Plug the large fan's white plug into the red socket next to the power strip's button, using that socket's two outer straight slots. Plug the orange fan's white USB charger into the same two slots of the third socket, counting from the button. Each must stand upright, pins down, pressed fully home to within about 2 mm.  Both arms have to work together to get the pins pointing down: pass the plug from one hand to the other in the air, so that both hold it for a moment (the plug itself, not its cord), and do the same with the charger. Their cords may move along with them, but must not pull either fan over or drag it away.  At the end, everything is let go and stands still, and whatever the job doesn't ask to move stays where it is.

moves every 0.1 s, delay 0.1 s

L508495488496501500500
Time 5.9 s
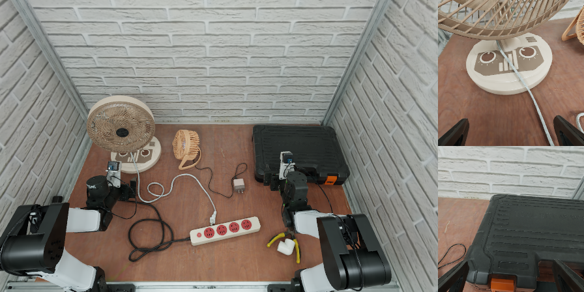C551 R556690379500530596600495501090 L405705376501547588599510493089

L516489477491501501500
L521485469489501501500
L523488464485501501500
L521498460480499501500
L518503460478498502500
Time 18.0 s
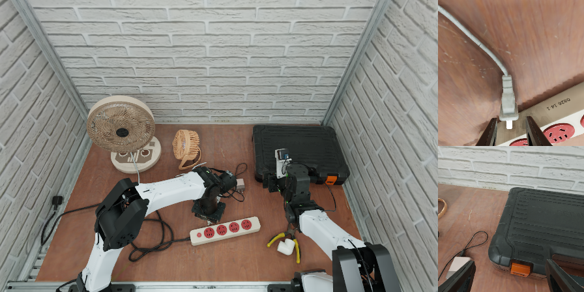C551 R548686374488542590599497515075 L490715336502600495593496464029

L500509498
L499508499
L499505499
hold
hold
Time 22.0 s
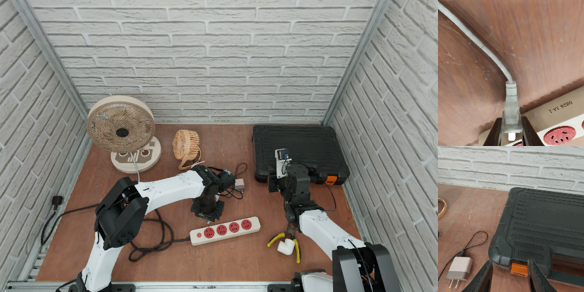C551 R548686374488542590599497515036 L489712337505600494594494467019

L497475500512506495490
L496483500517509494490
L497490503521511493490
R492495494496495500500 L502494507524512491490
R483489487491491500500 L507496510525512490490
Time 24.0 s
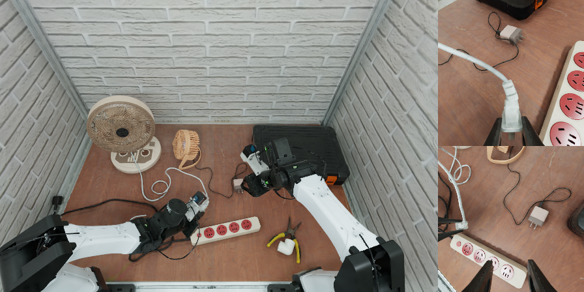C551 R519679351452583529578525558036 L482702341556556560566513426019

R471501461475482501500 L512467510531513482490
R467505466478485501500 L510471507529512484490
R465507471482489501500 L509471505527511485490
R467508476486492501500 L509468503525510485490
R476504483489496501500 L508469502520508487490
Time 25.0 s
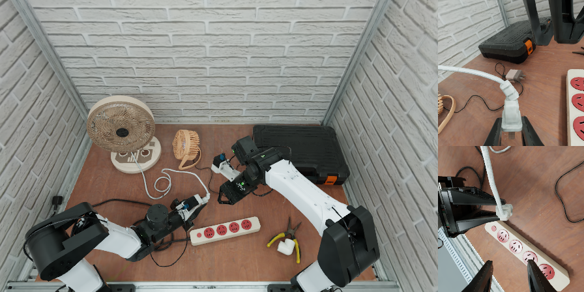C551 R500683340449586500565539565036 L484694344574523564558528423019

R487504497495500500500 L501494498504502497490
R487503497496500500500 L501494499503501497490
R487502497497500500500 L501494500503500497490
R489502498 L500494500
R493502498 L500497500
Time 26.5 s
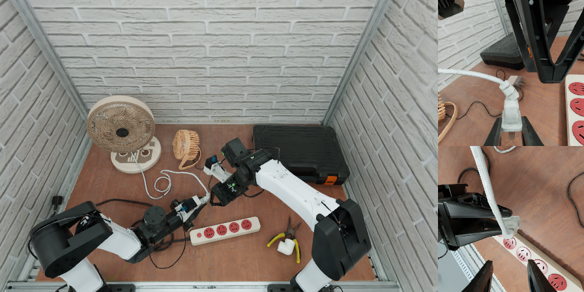C551 R495685339449586498566541564036 L485692344575517563557529424019

hold
hold
hold
hold
hold
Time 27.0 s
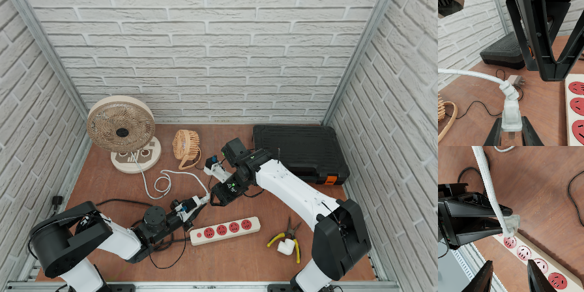C551 R495685339449586497566541563036 L485693344575518563557529423019

hold
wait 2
R492500506501499499500
R485501512503499498500
R485502512503500498500
R489508511502501497500
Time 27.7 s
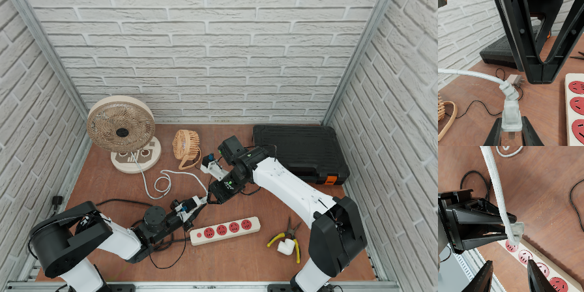C551 R491684341448586497564541565036 L485693344575518563557529423019

R492510511502501496500
R491510513502501496500
R492510512502501497500
R496507509502501497500
R498508507503501498500
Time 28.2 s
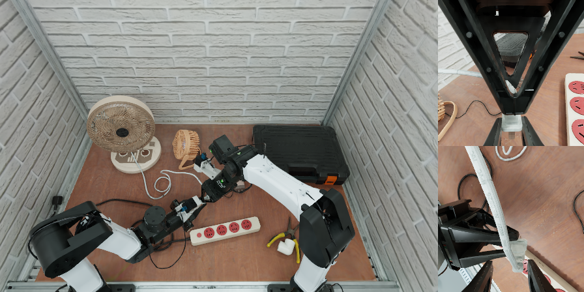C551 R488686343450587497565539565036 L485693344575518563557529423019

R497508506503501498500
R497511505502501498500
R497514504
R499514504501502497500
R501513503501501497500
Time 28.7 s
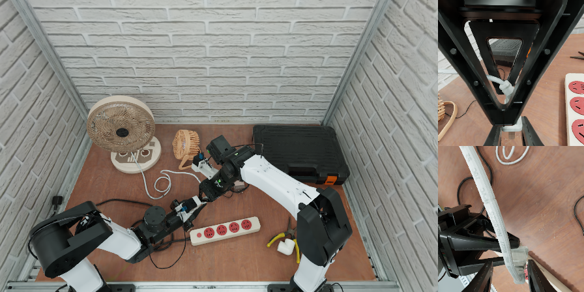C551 R485687344450586498565539566036 L485693344575518563557529423019

R503511502501501497500
R504511502500501497500
R504512501500501497500
R504512501500501497500
R504510501
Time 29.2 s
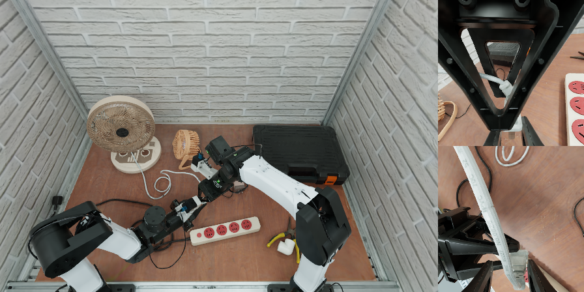C551 R486688344451587499565538566036 L485693344575518563557529423019

R502506501
R501502502
hold
hold
hold
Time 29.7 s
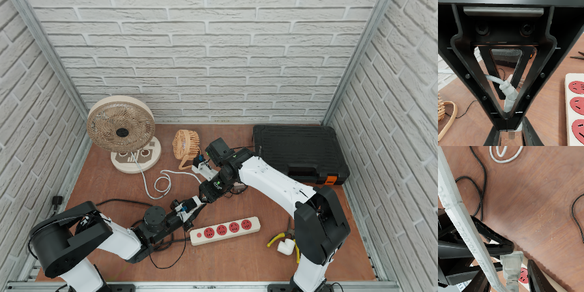C551 R486690345452588500566537565036 L485693344575518563557529423019

hold
R501500500499499500500
R501500501498499499500
hold
R500497501
R499494501
R499494501
R499496500
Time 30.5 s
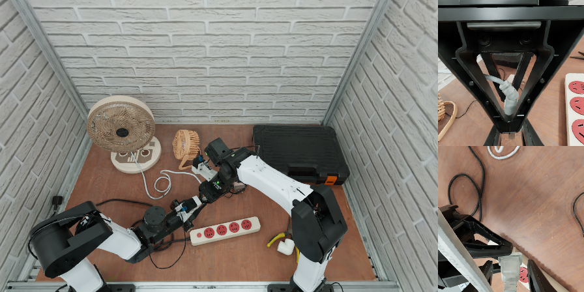C551 R486691345453588498567537565036 L485693344575518563557529423019

R500498499
R499498499
hold
hold
hold
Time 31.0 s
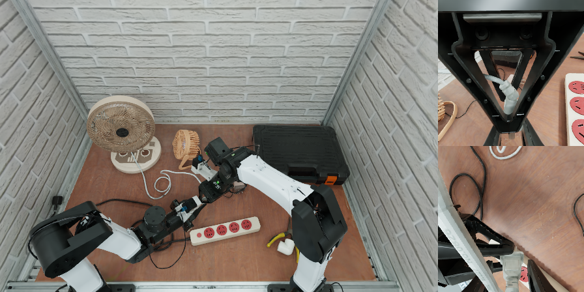C551 R486690344453588497566537565036 L485693344575518563557529423019

R500501500
R501502500499500500500
R501504500
R501505500498500500500
R501505500
R501505500
R502505500
R502505500
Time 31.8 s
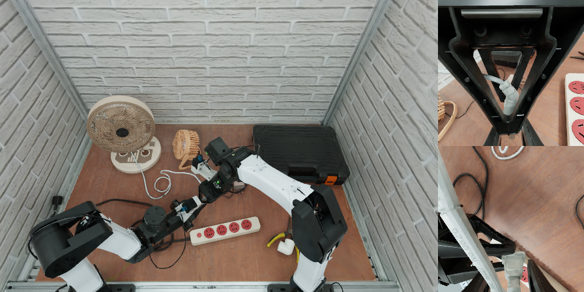C551 R486690344452588496565538565036 L485693344575518563557529423019

R502506500
R502505500
R501505500
R501503499
R501502499
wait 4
R501501499500500500464
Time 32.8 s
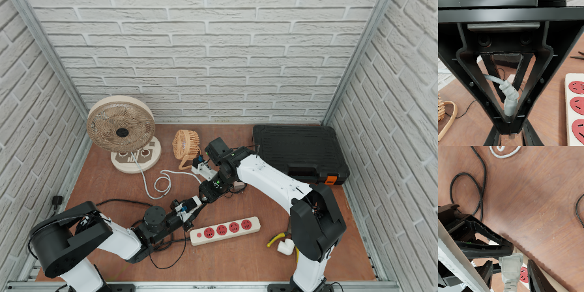C551 R486691344453588496566539565036 L485693344575518563557529423019

R500500500500500500464
R499499500500500501481
R499499500500500501480
R499499500500500501480
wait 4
L500499500500500500517
L500499500500500500517
L500499500500500500515
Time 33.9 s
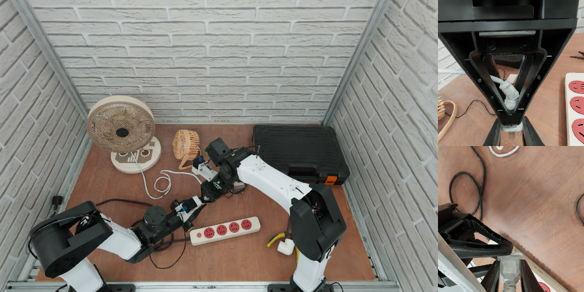C551 R486692344452588495566539565020 L484693344575518564558529424034

hold
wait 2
L489498490
L477496481499501500500
L473497478
L468501479493501503500
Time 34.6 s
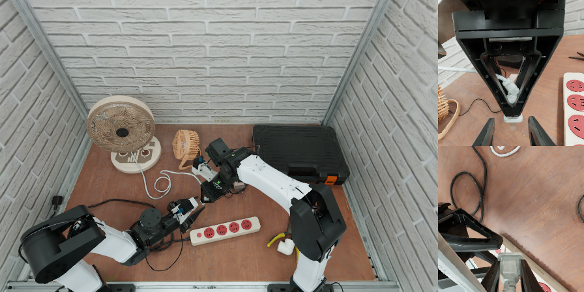C551 R486692344452588495565540565020 L480690340575516564558529424034

L465508480487501505500
L470514483486501506500
R501502492500505494490 L472524483480502508508
R501506484498509489490 L473537484473503512508
R504508478497514485490 L467539483469503513508
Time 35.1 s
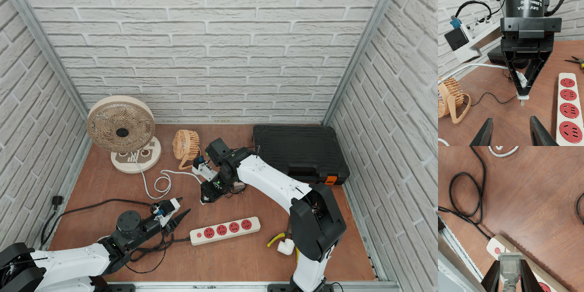C551 R486693344455589496569537562020 L468686337574522563559524423042

R506508474497516483490 L467533481468504511500
R510508475497519482490 L469533479466505511506
R512508477497520481490 L470534476465505510500
R513509477497521481490 L481531476471506508500
R514509477497521480490 L491525477480506505500
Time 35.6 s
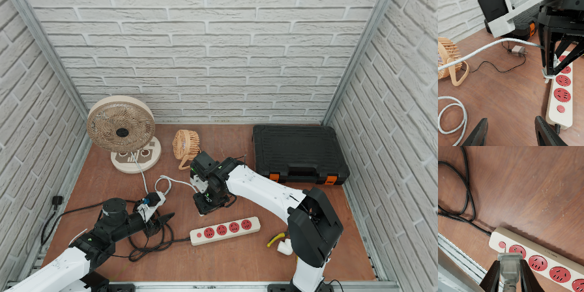C551 R485696334472596498584525548020 L455690335570546555560505420049

R514510477497521480490 L499519481487506503500
R514511477497521479490 L500511487492504502500
R513514481497520481490 L500506492495503501500
R512517485498517483490 L501503495497502500500
R512518489499514485490 L501500497
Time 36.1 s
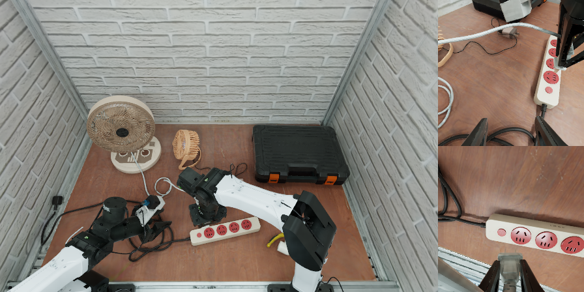C551 R487699325490599498595511529020 L455695331570554546556498417049

R511513493499510488490
R510514496499506490490
R510514497500504492490
R508515498500502493490
R508516498500501494490
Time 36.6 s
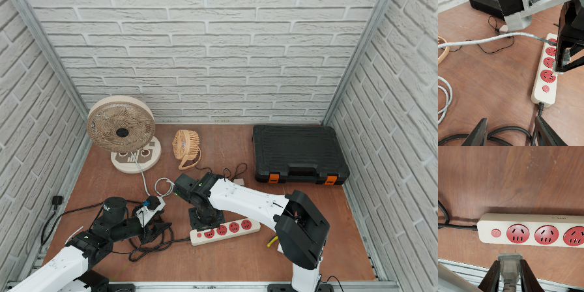C551 R488702323495600498598505521020 L455695330571554545555497417049

R507517498500501494490
R507517498500501494490
R506514498500501494490
R506511498500500495490
R506509498500500495490
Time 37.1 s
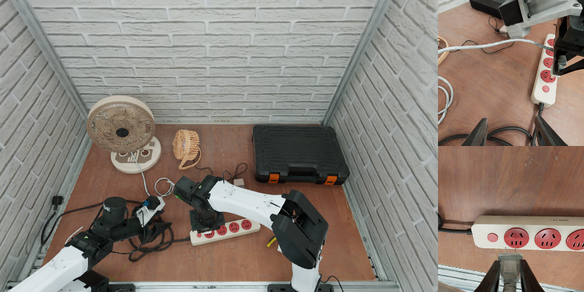C551 R488705324495600498598505520020 L455695330571554545555497417049

R507508498500500494490
R507508498500500494490
R507507498500500494490
R506506498500500495490
R506504498500500496490
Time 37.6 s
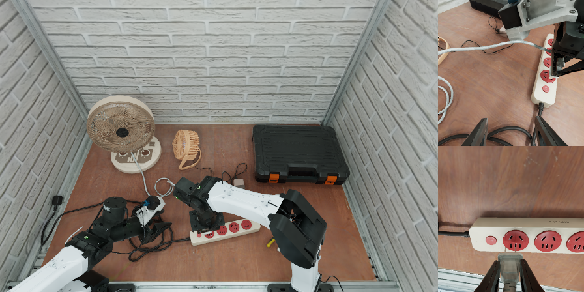C551 R488707323498600499598503521020 L455695330571554545555497417049

R505502498
R504501498
R502501498
hold
hold
